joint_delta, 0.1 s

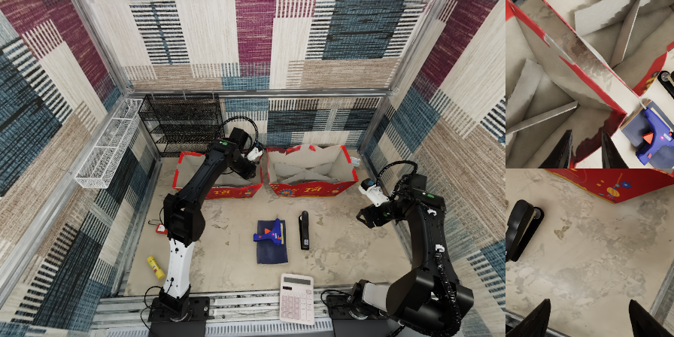R joints -24 72 67 -67 -20 -47, 264 -365 194, 39 18 -90, 43 -90 1, 77. L joints -24 125 127 -67 14 17, 452 57 197, 27 -39 -88, -71 -70 9, 30. Camera -106 46 903, 64 0 -77, -1 -100 -1

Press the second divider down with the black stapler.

R500500500500500500501 L445500531477418390500
